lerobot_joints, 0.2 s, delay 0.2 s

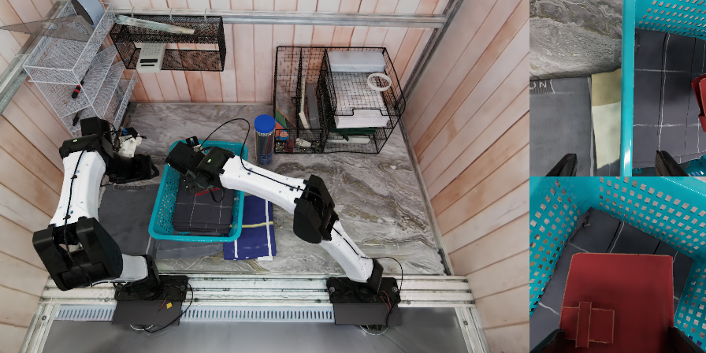R joints 65 133 129 -59 21 35, 291 165 149, 50 21 -84, 40 -92 1, 73. L joints 17 77 68 -65 20 11, 283 329 177, 35 -25 -90, 1 -96 27, 55. Camera -182 -14 909, 53 0 -85, 1 -100 1
{"right_j1.pos": 64.8, "right_j2.pos": 132.9, "right_j3.pos": 128.5, "right_j4.pos": -58.9, "right_j5.pos": 21.5, "right_j6.pos": 34.8, "right_grip.pos": 84, "left_j1.pos": 16.9, "left_j2.pos": 76.7, "left_j3.pos": 68.2, "left_j4.pos": -64.7, "left_j5.pos": 20.3, "left_j6.pos": 10.9, "left_grip.pos": 63}

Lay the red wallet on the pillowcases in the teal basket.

{"right_j1.pos": 64.7, "right_j2.pos": 133.7, "right_j3.pos": 116.4, "right_j4.pos": -44.9, "right_j5.pos": 23.3, "right_j6.pos": 35.8, "right_grip.pos": 38, "left_j1.pos": 16.9, "left_j2.pos": 76.7, "left_j3.pos": 68.2, "left_j4.pos": -64.7, "left_j5.pos": 20.3, "left_j6.pos": 10.9, "left_grip.pos": 64}
